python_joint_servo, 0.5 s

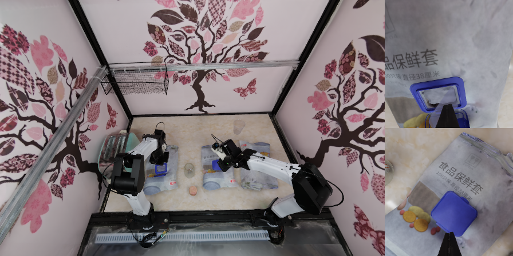R joints 39 86 52 -27 0 -1, 273 -82 98, 37 30 -88, 64 -77 0, 0. L joints -7 100 65 -56 1 -3, 292 263 63, -2 0 -100, -9 -100 0, 0. Camera -139 61 914, 64 1 -77, -2 -100 -3
right.servo_j([0.680, 1.496, 0.899, -0.479, -0.005, -0.012])
right.gripper.move(0.000)
left.servo_j([-0.129, 1.747, 1.134, -0.983, 0.015, -0.050])
left.gripper.move(0.000)

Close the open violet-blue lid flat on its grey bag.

left.servo_j([-0.081, 1.716, 1.076, -0.992, 0.009, 0.022])
